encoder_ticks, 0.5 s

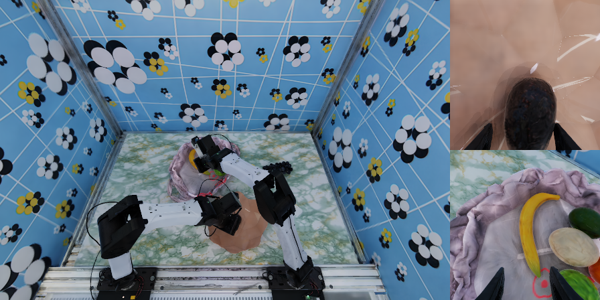R joints 39 125 103 -28 1 1, 450 58 115, 51 40 -76, 61 -79 0, 48. L joints -63 106 68 -28 0 -35, 186 -69 44, 16 -35 -92, -50 -84 23, 64. Camera -116 -48 888, 64 0 -77, 0 -100 0
2496,3469,3219,1733,2057,2060,48,1329,3254,2820,1724,2050,1653,64

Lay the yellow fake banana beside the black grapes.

2496,3469,3219,1733,2057,2060,48,1351,3110,2827,1578,2057,1671,65
